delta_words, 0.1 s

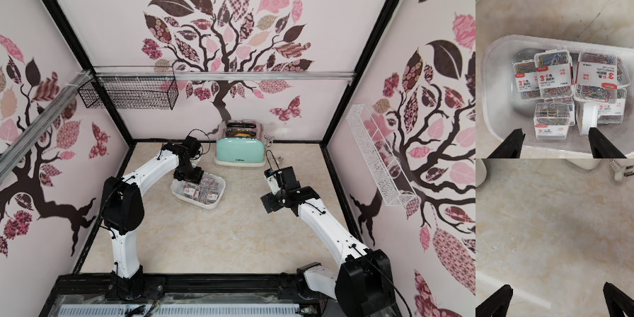R 151 739 413, -12 86 50, 89 -12 43, 92. L -209 771 519, 0 98 19, 97 5 -25, 64. Camera 890, 0 77 64, 100 0 0

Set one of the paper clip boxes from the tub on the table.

R right 51 up 11 near 51 tipnear 9 cw 5 tipright 2 open 2 L left 8 down 7 near 12 tipaway 6 cw 3 open 1
